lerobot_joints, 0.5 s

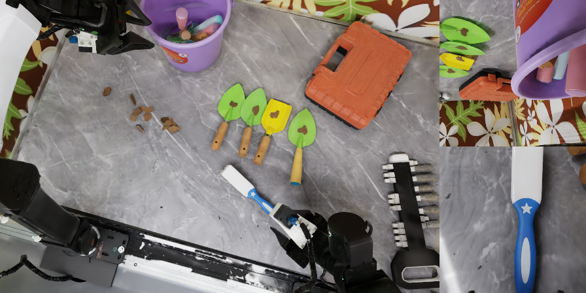R joints 29 45 21 -29 -23 -28, 158 -135 85, 29 61 -74, 91 -43 0, 46. L joints 3 109 113 -70 36 -113, 436 230 252, 34 -57 -75, 92 36 15, 46. Camera 146 3 756, 21 6 -98, 25 -97 0
{"right_j1.pos": 29.2, "right_j2.pos": 45.0, "right_j3.pos": 21.4, "right_j4.pos": -28.8, "right_j5.pos": -23.2, "right_j6.pos": -27.9, "right_grip.pos": 49, "left_j1.pos": 3.0, "left_j2.pos": 109.4, "left_j3.pos": 112.9, "left_j4.pos": -69.8, "left_j5.pos": 36.1, "left_j6.pos": -112.7, "left_grip.pos": 49}

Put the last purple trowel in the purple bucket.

{"right_j1.pos": 29.0, "right_j2.pos": 44.4, "right_j3.pos": 21.0, "right_j4.pos": -28.1, "right_j5.pos": -23.2, "right_j6.pos": -27.6, "right_grip.pos": 50, "left_j1.pos": 3.2, "left_j2.pos": 105.6, "left_j3.pos": 108.8, "left_j4.pos": -68.6, "left_j5.pos": 35.9, "left_j6.pos": -112.3, "left_grip.pos": 50}
